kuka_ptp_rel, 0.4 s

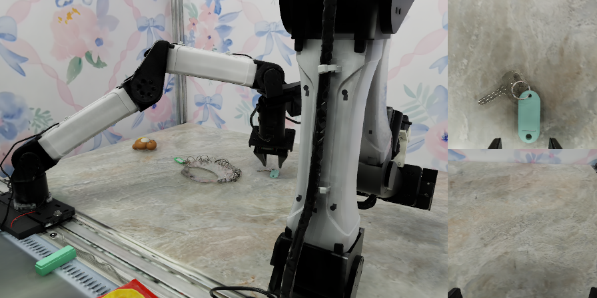R joints 4 90 22 44 9 0, 385 -310 81, 90 -10 -41, -8 -99 7, 91. L joints -44 150 139 -68 -25 -60, 451 -6 43, 41 19 -89, 36 -93 -3, 33. Camera -304 -423 361, 76 57 -31, 60 -80 -1

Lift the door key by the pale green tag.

L: PTP_REL {A1 0.17, A2 -0.01, A3 -2.28, A4 2.80, A5 0.33, A6 1.13}
L: GRIP(33.7)
